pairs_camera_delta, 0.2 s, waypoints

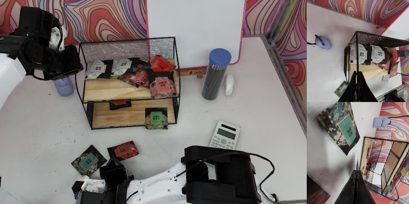R -118 180 781, -19 -48 86, -13 -85 -51, 4. L -213 -98 737, 29 2 96, 92 -26 -28, 4. Camera 790, -1 -57 -82

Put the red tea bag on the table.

R: position x=-10 y=+4 z=+3 rotation rx=+2.7 ry=-1.4 rz=+0.9 grip=-3 | L: position x=+0 y=+4 z=+2 rotation rx=-1.2 ry=-0.2 rz=+0.4 grip=-4
